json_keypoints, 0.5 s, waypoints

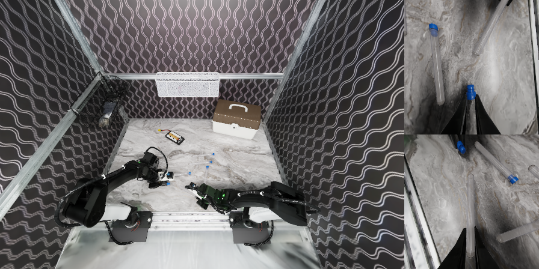R 115 -33 31, 31 56 -77, 88 -48 1, 13. L 184 159 37, -3 -50 -87, -100 0 3, 14. Camera -135 -57 891, 63 0 -78, 0 -100 0
{"right": {"points": [77.7, -99.8, 122.9, 101.0, -24.9, 30.5, 129.9, -40.7, 30.9]}, "left": {"points": [187.4, 218.6, 140.8, 167.5, 158.7, 37.3, 201.3, 158.5, 36.4]}}

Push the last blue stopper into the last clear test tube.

{"right": {"points": [95.9, -94.8, 108.6, 111.9, -11.9, 22.8, 130.9, -17.9, 22.8]}, "left": {"points": [193.3, 217.1, 129.1, 165.5, 156.1, 29.0, 184.8, 150.8, 29.0]}}
